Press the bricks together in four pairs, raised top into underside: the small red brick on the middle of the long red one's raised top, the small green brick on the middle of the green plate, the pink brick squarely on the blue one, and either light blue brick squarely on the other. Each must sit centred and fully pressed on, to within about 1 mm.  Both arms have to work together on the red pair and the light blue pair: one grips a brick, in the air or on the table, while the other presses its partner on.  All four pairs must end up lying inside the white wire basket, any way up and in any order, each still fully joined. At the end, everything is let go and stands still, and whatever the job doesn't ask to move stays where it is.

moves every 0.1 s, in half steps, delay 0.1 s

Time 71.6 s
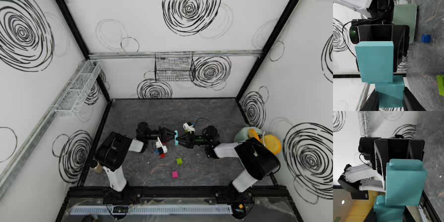C550 R512672340400500498500600502031 L512674352600500500500600500031

R501520510493500496490
R494520511493504496490
R490520510493506496490
R496520513493504496490
R500520514493504496490
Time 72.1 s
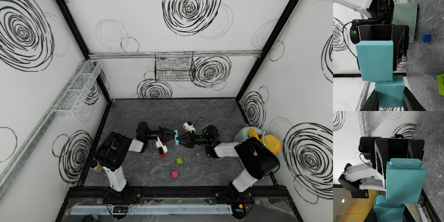C550 R512672340400500498500600502031 L512674352600500500500600500031

R506522514493502496490
R510522513493500496490
R506520511493500496490
R501518513493502496490
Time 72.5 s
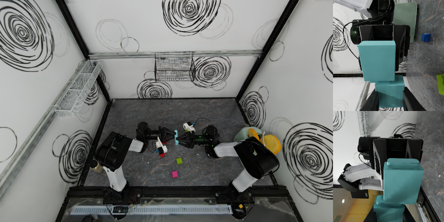C550 R513672340400501497501600501031 L512674352600500500500600500031

R496518513494504497490
R490518513493506496490
R494518514493506496490
R500518517494506497490
R506518517494504497490
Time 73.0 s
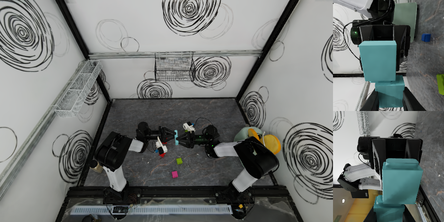C550 R513672340400501497501600501031 L512674352600500500500600500031

R510518518494502497490
R504518516494502497490
R501516516494502497490
R497516517494506497490
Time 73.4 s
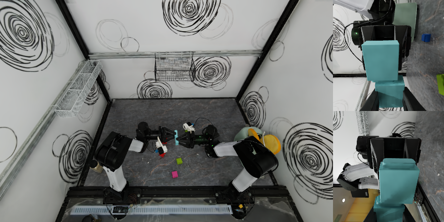C550 R513673340400501496501600500031 L512674352600500500500600500031

R492516517494508497490
R496516518494508497490
R501516521494508497490
R506516528494506497490
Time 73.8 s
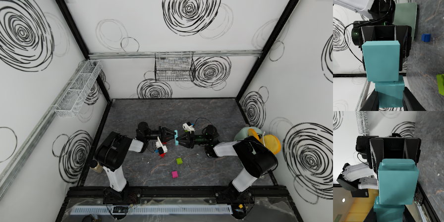C550 R512673340400501496501600500031 L512674352600500500500600500031

R508514534494504497490
R504514538494506497490
R500514545494510497490
R501512544494512497490
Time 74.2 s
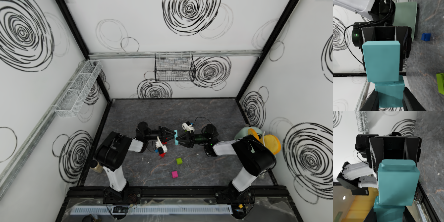C550 R512673341400501493501600501031 L511674352600500501500600500031

R503512545494512497490
R511514542494512497490 L503500494
R517514542494512497490 L503500494
R516514541494514497490 L503500494
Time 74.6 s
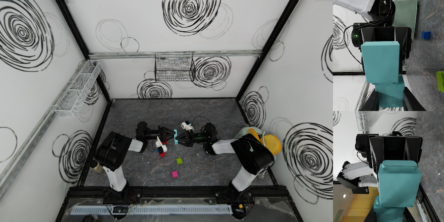C550 R512673341400501491501600501031 L511674353600500502500600500031

R513514541494514497490 L503500494
R507514541494516497490 L503498494
R503514540494518497490 L503498494
R501514530494518497490 L503500494
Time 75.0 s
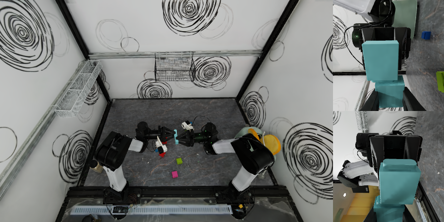C550 R512673341400501490501600501031 L511674353600500502500600500031

R503514523494518497490 L503500494
R501514516494518497490 L503500494
R503514511494520497490 L503500494
R503512508494520497490
R503510508496518499490
R503510506496516499490 L497498506
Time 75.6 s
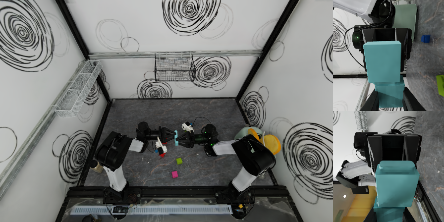C550 R512674340400501492501600500031 L512674351600500499500600500031

R503510508496516499490 L497498508
R506510511496514499490 L497498508
R504510513496512499490 L496498510
R506510511496512499490 L496498510
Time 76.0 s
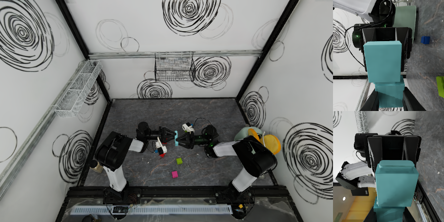C550 R512674339400501494501600500031 L512674351600500498500600500031

R506510511496512499490 L496498510
R504510513496512499490 L497498508
R503508511496508499490 L497498508
R503504508496506499490 L497498506
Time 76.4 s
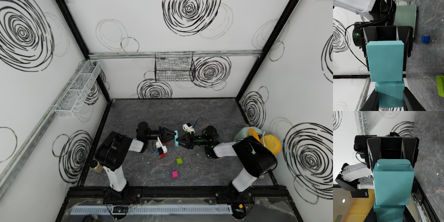C550 R512674340400501497501600500031 L512675351600500499500600500031

R501504504
R500504503
hold
hold
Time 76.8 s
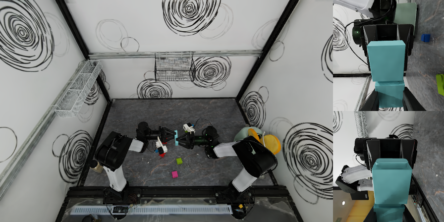C550 R512675340400502499502600499031 L512675352600500500500600500031

hold
R500502494
R500502489
R500502489
R500502486
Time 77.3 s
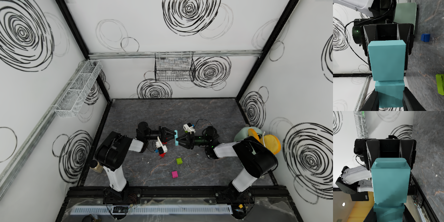C550 R513675340400502501502600498031 L512675352600500500500600499031

R497502480
R499502482
R499500484
R497498486503492500490
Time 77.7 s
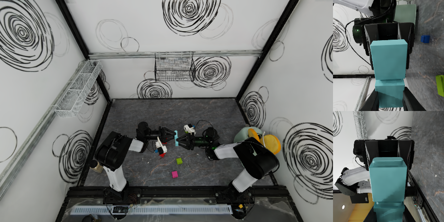C550 R513675340400502503502600497031 L512675351600500499500600499031

R497498486503492500490
R497498486503492500490
R497498486503492500490
R497498486503492500490
R497498486503494500490
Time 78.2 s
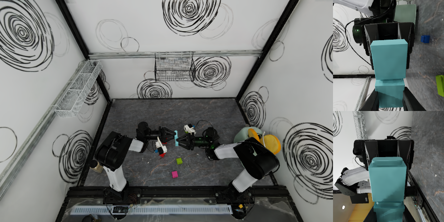C550 R513675340400502502502600497031 L512675351600500499500600500031

R499498490503494500490
R500500492
R500502494
hold
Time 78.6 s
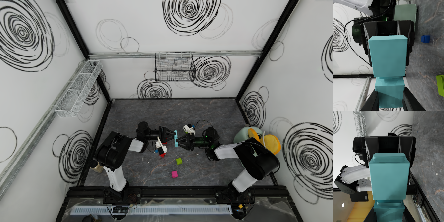C550 R512675338400502500502600499031 L512674351600500499500600500031

hold
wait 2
R500498506
R500496508
R499496513
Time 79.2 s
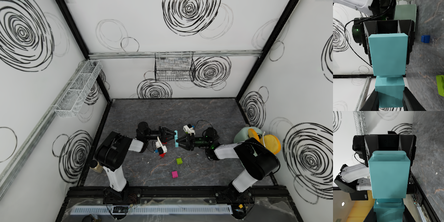C550 R512675338400503499503600498031 L512674351600500499500600500031

R499492516
R499492521
R500492525
R504494524501498501490
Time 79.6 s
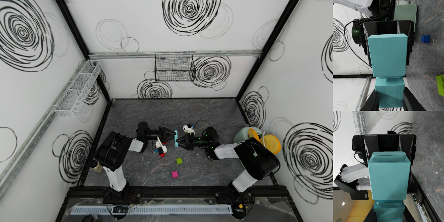C550 R512674338400502498502600499031 L512674351600500499500600500031

R510500524
R506504520
R499504516
R492500514499504501490
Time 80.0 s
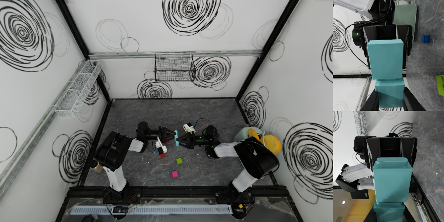C550 R513674340400502497502600498031 L512674351600500499500600500031

R487500516
R493498518
R497498517
R503496517501502501490
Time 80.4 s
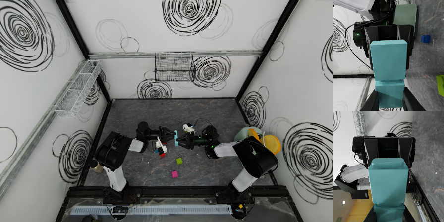C550 R513675340400503497503600498031 L512674351600500499500600500031

R507496518
R504498518
R500498517
R493498518
R489498517501506501490
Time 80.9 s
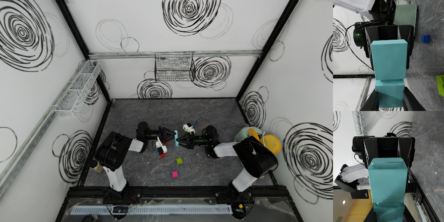C550 R513675340400503497503600498031 L512674351600500499500600500031

R493498518
R499498518501504501490
R504498518
R508498520501500501490
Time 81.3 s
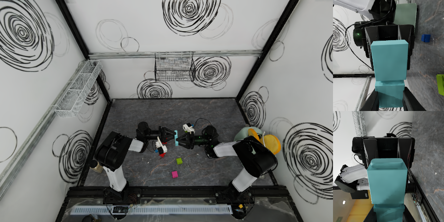C550 R513675340400503497503600498031 L512674352600500500500600500031

R504500518
R499500518501502501490
R493500518501506501490
R487498518501508501490
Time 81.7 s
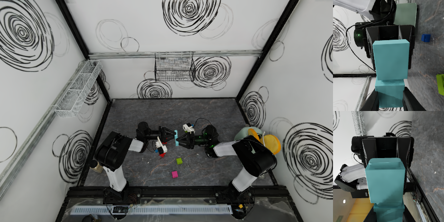C550 R513676340400503496503600497031 L512674352600500500500600500031

R494498520501508501490
R499498521501506501490
R504498527
R508496534501502501490
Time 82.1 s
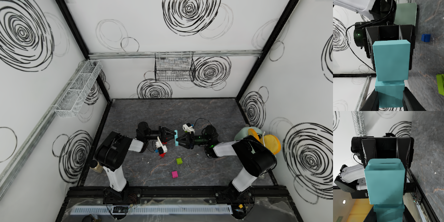C550 R512676340400503496503600497031 L512674352600500500500600500031

R501496538
R496496544501506501490
R496498544501510501490 L501500496
R500498542501512501490 L503502494
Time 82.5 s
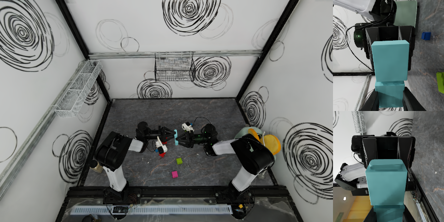C550 R512675342400502493503600498031 L511674353600500502500600500031

R507498541500510500490 L503502492
R513498541500510500490 L503502492
R511498540500510500490 L503502492
R508498540500512500490 L503500492
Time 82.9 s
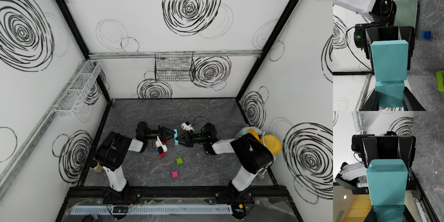C550 R512675342400502491503600498031 L511674353600500503500600500031

R503500540500514500490 L503500492
R500500540501516501490 L503502492
R499500530501516501490 L501502493
R500500523501518501490 L501502493
R500500517500518500490 L501500493
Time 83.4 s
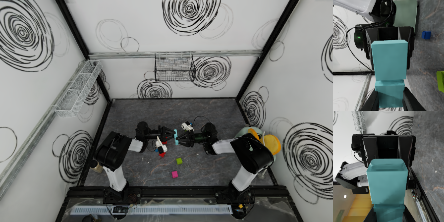C550 R512675341401502490503600498031 L511674353600500502500600500031

R501500513500518500490 L503500494
R501496513501518501490
R501494513501518501490
R500494508501516501490 L499500507
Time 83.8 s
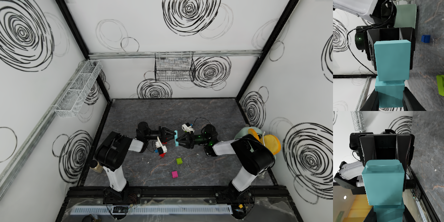C550 R512676339400503492503600497031 L512674351600500499500600500031

R501494510501514501490 L497500508
R501494513501512501490 L499500510
R500494514501510501490 L497500511500494500490
R500494514501510501490 L497500511500494500490
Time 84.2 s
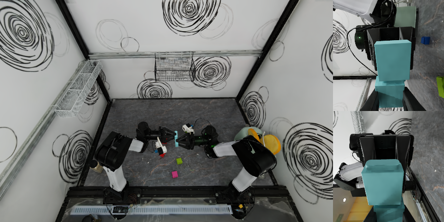C550 R512676339400503494503600497031 L512674351600500498500600500031

R500494514501510501490 L497500511500494500490
R501494513501510501490 L499500510
R501494510501508501490 L499500507
R500494508501506501490 L499500504
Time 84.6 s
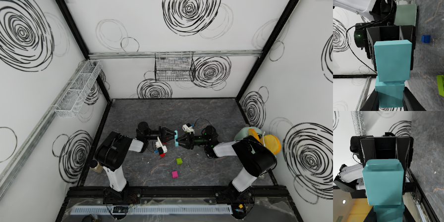C550 R512676340400503497503600498031 L512674352600500500500600500031

R500496506
R501496504
R500496503
R500496503
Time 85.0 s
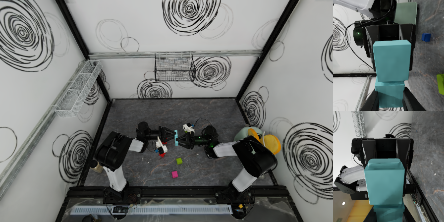C550 R512675340400503498503600498031 L512674352600500501500600500031

hold
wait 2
R501498496
R501500490
R501500490
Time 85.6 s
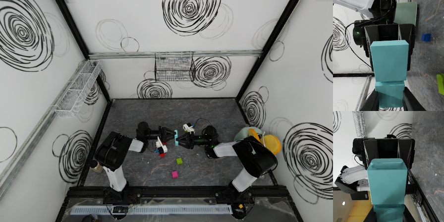C550 R513675340400502499502600498031 L512674352600500500500600500031

R499502487
R497500483
R497502483
R499502484
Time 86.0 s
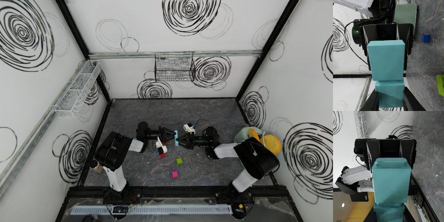C550 R513674340400502501502600499031 L512674351600500499500600500031

R499508487497494500490
R499510487496494499490
R499510487497494497490
R499512487497494497490
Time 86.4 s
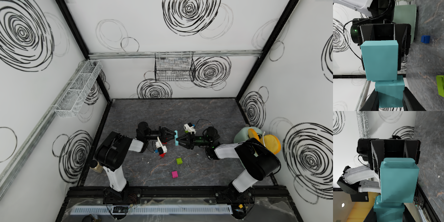C550 R513673340400501502501600500031 L512674351600500499500600500031

R499512487497494497490
R499512487497494497490
R499510490497494497490
R499508493
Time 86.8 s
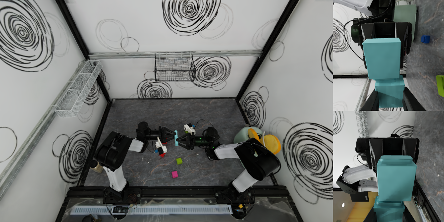C550 R512674339400501501501600499031 L512674351600500499500600500031

R499506496
R499504499
hold
hold
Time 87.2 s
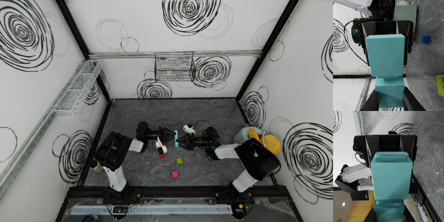C550 R512674338400502499502600498031 L512674351600500499500600500031

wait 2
R500498506
R499498510
R499496513
R500494514
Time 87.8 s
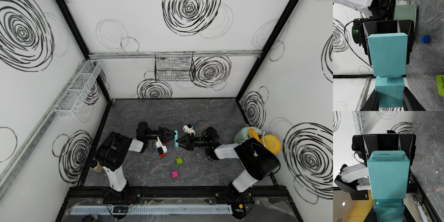C550 R512675338400503499503600497031 L512674351600500499500600500031

R500492517
R501492521
R506494520501498501490
R510494518
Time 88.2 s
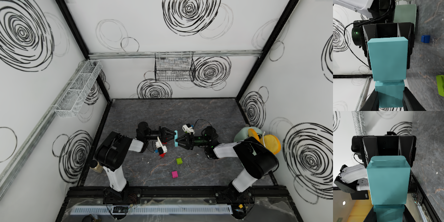C550 R512675339400503497503600497031 L512674351600500499500600500031

R510494516
R504494513
R496494513503504503490
R492494511503506503490
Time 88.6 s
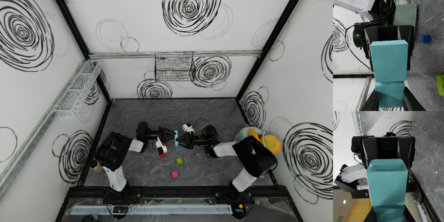C550 R512675340400503496503600497031 L512674352600500500500600500031

R496492513503506503490
R501488513503504503490
R508488514
R511490514503502503490
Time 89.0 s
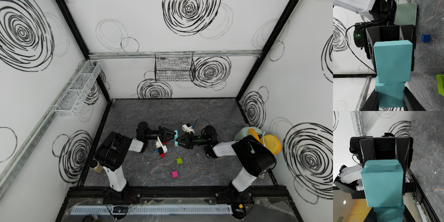C550 R512676340400503496503600496031 L512674352600500500500600500031

R507490513
R503490514
R497490514504506501490
R492490514506508503490
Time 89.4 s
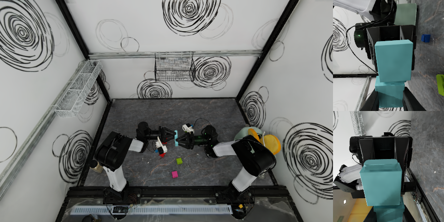C550 R512676340400503495503600496031 L512674352600500500500600500031

R497490514506506503490
R501490516503506503490
R507490516503504503490
R511490517504502504490
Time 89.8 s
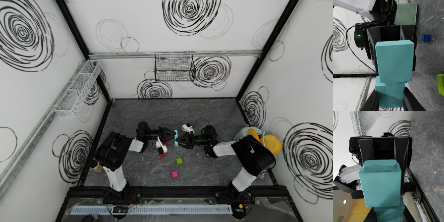C550 R512676340400503496503600496031 L512674352600500500500600500031

R507490516
R504490516503504503490
R496488516503506503490
R493486516503508503490
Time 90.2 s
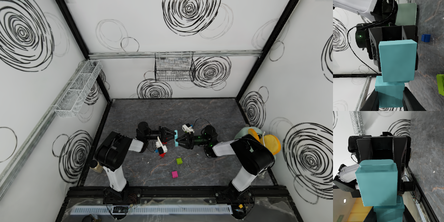C550 R512677340400503495503600497031 L512674352600500500500600500031

R496486518503508503490
R500488520503508503490
R506488525503506503490
R510488533503504503490
R503488537503506503490
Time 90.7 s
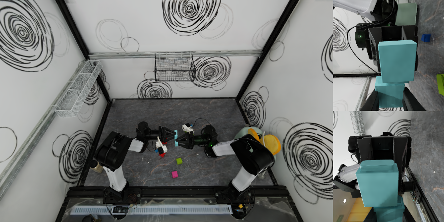C550 R512677340400503494503600497031 L512674352600500500500600500031

R499488541503508503490
R501488541503510503490 L503502494
R504488541503512503490 L503502492
R511488537501510501490 L504502490
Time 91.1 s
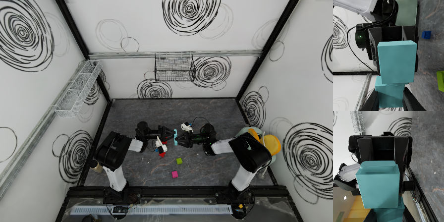C550 R511677342400503491503600498031 L511674353600500503500600500031

R517488537501510501490 L504502490
R517488537501512501490 L503502492
R511490537501514501490 L503502492
R506490537501516501490 L503502492
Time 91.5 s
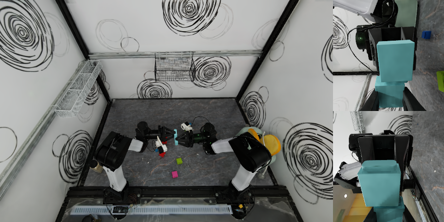C550 R512676342401503489503600497031 L511674353600500503500600500031

R503490537501518501490 L503502492
R501490527501518501490 L503502492
R503490520501518501490 L503502492
R503490514501518501490 L503502492
R504490510501520501490 L500502494
R504486510503520503490
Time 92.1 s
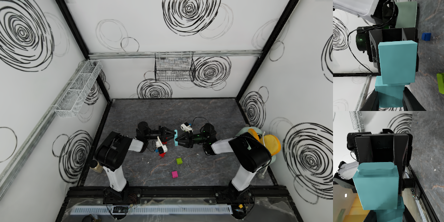C550 R512677340401503489503600497031 L512674352600500500500600500031

R504486510503520503490 L497502503
R504486507503518503490 L496502507
R506484508503516503490 L497502508
R504482510506514503490 L497502508
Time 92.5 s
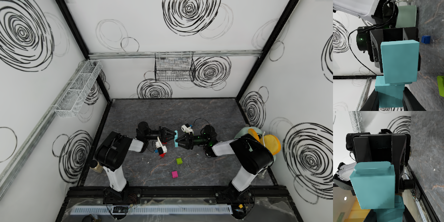C550 R512677339400503493504600496031 L512674351600500498500600501031

R504484510506512503490 L497502508499494499490
R506484511504510504490 L497502508497494500490
R506486511503510503490 L497504508497494500490
R506486511503510503490 L497506508496494501490
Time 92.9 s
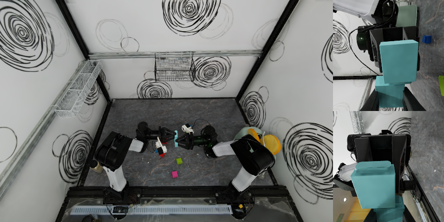C550 R512677339400503494503600497031 L512674351600500498500600502031

R504488510503508503490 L499506507496496501490
R501488507503506503490 L499504504
R501494504 L500504503
R501496501 L499504501
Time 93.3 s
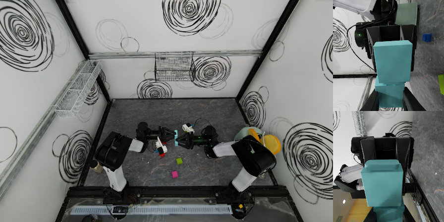C550 R512675340400502497502600498031 L512674352600500500500600501031

hold
hold
hold
hold
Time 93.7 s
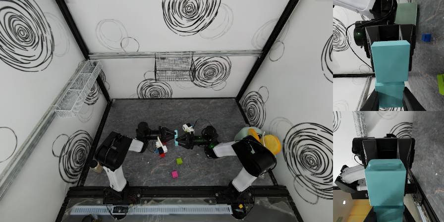C550 R512675340400502498502600498031 L512674352600500500500600500031

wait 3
R504498504
R508496508499498499490
R506496508
R501496510
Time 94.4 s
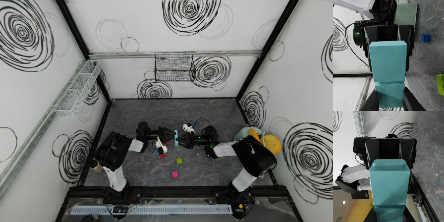C550 R513675340400502497502600498031 L512674352600500500500600500031

R496498510
R492498511500502500490
R494498511
R497498511
